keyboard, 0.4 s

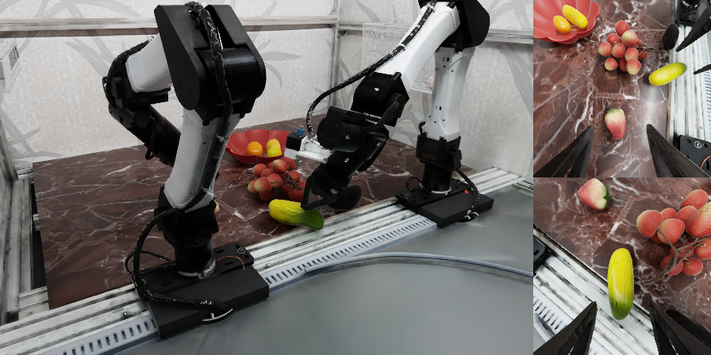R 95 373 727, -51 83 23, 39 -1 92, 67. L -131 320 747, 49 74 47, 71 -2 -71, 68. Camera 445, 0 41 91, 100 0 0

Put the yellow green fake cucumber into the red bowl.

R> a10 f21 w2
